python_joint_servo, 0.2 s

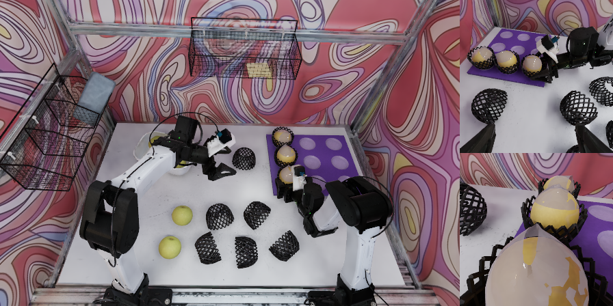R joints 14 119 29 72 0 0, 424 -195 36, 92 23 -31, 25 -97 1, 89. L joints -19 102 81 -30 51 42, 378 41 211, 14 -86 -48, -98 -18 4, 83. Camera -121 54 886, 62 -2 -78, 1 -100 3
right.servo_j([0.251, 2.081, 0.509, 1.255, -0.001, 0.007])
right.gripper.move(0.089)
left.servo_j([-0.324, 1.781, 1.407, -0.517, 0.885, 0.726])
left.gripper.move(0.083)

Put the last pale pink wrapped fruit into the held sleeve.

right.servo_j([0.249, 2.104, 0.514, 1.280, -0.004, 0.007])
right.gripper.move(0.078)
left.servo_j([-0.306, 1.639, 1.232, -0.451, 0.761, 0.621])
left.gripper.move(0.084)
